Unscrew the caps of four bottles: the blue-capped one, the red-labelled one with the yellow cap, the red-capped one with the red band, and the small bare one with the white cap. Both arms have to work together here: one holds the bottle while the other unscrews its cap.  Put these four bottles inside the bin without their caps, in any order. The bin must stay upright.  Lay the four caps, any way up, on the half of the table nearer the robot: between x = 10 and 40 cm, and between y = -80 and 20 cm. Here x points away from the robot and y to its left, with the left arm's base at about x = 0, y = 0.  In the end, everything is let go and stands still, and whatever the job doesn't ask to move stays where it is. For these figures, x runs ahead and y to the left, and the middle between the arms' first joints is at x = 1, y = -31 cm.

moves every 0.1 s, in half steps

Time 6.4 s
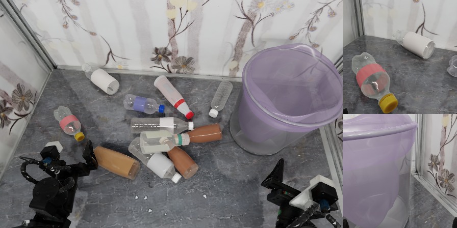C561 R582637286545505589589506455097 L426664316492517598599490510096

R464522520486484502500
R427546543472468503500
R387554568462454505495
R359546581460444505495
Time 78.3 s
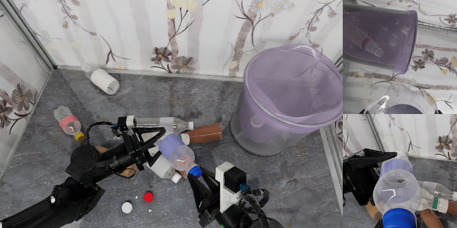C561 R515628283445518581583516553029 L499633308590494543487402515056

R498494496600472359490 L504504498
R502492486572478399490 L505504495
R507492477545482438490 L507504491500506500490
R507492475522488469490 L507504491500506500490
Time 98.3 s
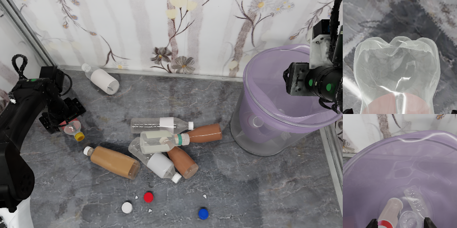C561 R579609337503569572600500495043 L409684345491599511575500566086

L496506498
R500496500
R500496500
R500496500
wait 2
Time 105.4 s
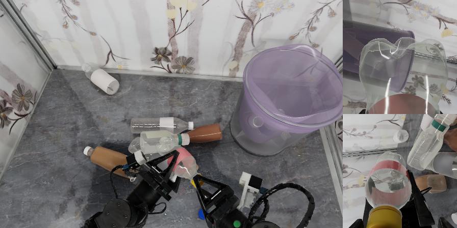C561 R517636278443529577515596476069 L508639295568489573472405513057

R497472512505500505500
R499476508505500505500
R498486504
R500496500
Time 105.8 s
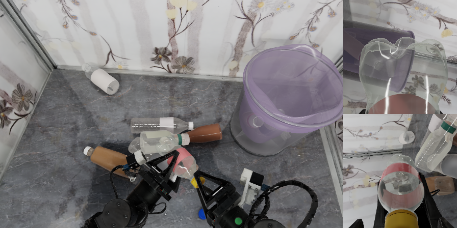C561 R517633279443526578513597478069 L508639295568489573472405513057

hold
hold
hold
R500500500500500500460
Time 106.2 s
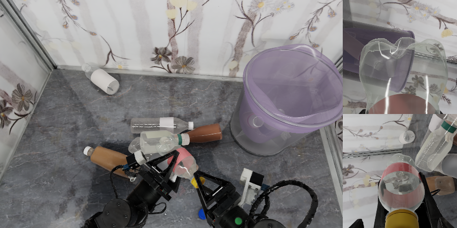C561 R517633279443525578513597478060 L508639295568489573472405513057

R500500500500500500460
R500500500500500500460
R500498500500500500470
R500496500500500500472
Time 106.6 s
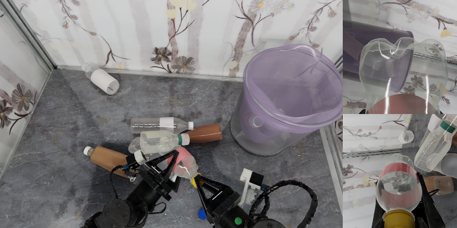C561 R517633279443526578513597478029 L508638295567489573471405512057

R500496500500500500472
R500498500500500500472
R500496500528490462490
R500496500555478425490
R500496500578468394490
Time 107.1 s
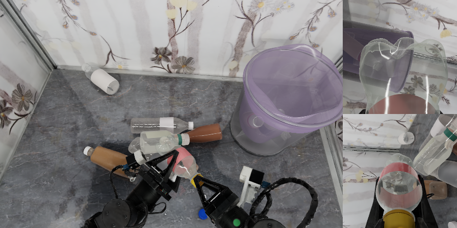C561 R517633279443526578532595492029 L508638295567489573471405512057

R498498500590462376490
R498498500595460368490
R500496500599460365490
R500496500601460365490
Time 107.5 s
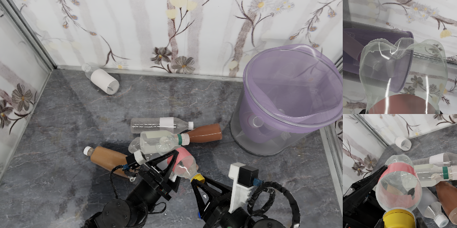C561 R517633279443526578576553538029 L507638295567489573471405512057

R498496500600460363490
R498496500600460363490
R498496500600458363490
R505494489573470401490 L503502496
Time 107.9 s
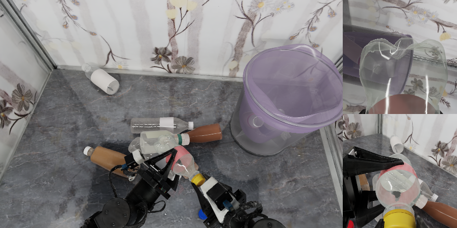C561 R517633280444526578575477562029 L506639296566489575471405512057

R510492481545480438490 L507500493
R510492481522490469490 L507500493
R512490478512494486490 L503500496
R510490481507498495490
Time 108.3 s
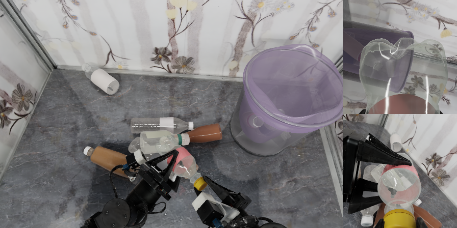C561 R518632277444527578564455562029 L507638295567489573471405512057

R512490480
R512492480
R512500480
R510514481 L497498504
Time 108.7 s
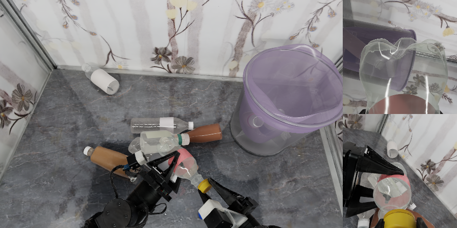C561 R520627275443521579565454560029 L508639295568490572472405513057

R508524483493500495490 L495498505
R507532487491500493490 L495498505
R505536491489500493490 L495498505
R505538493489500493490 L497498504
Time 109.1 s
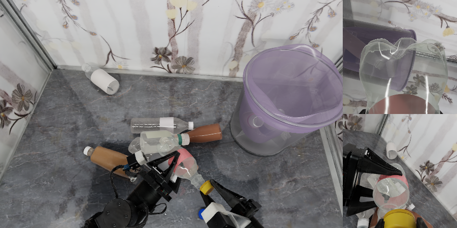C561 R521626274442521579565453560029 L508639295568490572472405513057

R503536494489500495490 L496498502
R501534492491500495490 L498496502
R501530494491500495490
R503526496494500497490
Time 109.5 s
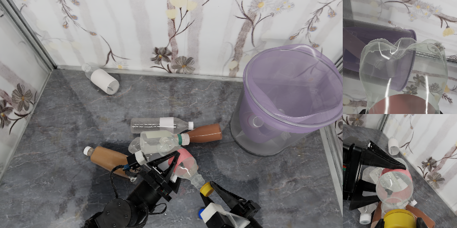C561 R521629274443524578564454561029 L508639295568490572472405513057

R502514498
R500508498
hold
hold
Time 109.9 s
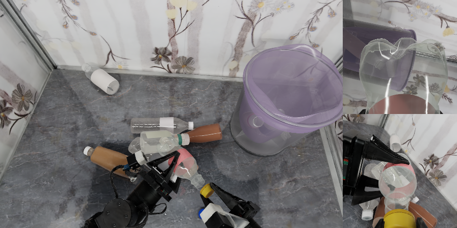C561 R521631273443526578564454562029 L508639295568490572472405513057

hold
hold
R530546494465524514490
R557596487429546529490
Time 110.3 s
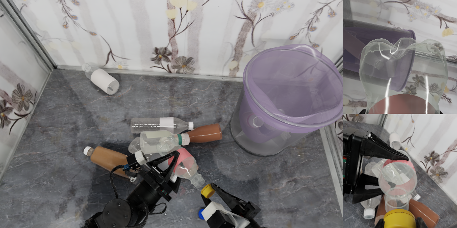C561 R523633273446529579568461562029 L508639295568490572472405513057

R569634486409558533490
R567654488401562532490
R562660493401562528490
R558658493402564526490
